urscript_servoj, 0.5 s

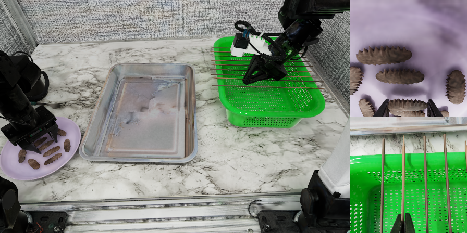R joints -3 109 84 -65 -33 -88, 357 -232 108, 3 54 -84, 100 -9 -2, 2. L joints 3 82 42 -51 -1 -47, 203 317 25, -3 0 -100, 77 -64 -2, 41. Camera -124 -39 500, 66 2 -75, 0 -100 -2
servoj([-0.0576, 1.8938, 1.4676, -1.1399, -0.5798, -1.5300]) # right
rq_move(251) # right
servoj([0.0572, 1.4350, 0.7320, -0.8979, -0.0105, -0.8196]) # left
rq_move(140) # left

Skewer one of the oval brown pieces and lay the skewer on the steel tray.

servoj([-0.0618, 1.8811, 1.5088, -1.1813, -0.5864, -1.5325]) # right
rq_move(255) # right
servoj([0.0595, 1.3982, 0.7626, -0.9504, -0.0076, -0.8250]) # left
rq_move(144) # left
